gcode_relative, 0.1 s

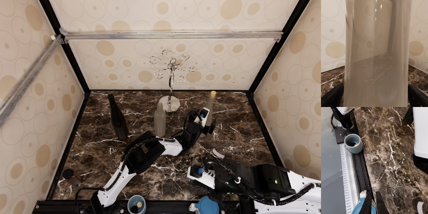R 56 -73 237, 18 67 -72, 97 -26 0, 8. L 420 -185 160, 82 -58 -2, -58 -82 -1, 94. Camera -127 54 899, 63 0 -77, 1 -100 0

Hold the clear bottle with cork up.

T1 G91 G1 X0.0 Y0.0 Z0.0 A0.0 B0.0 C0.0 S7.1
T2 G91 G1 X0.2 Y0.3 Z0.2 A0.0 B0.0 C0.0 S94.6
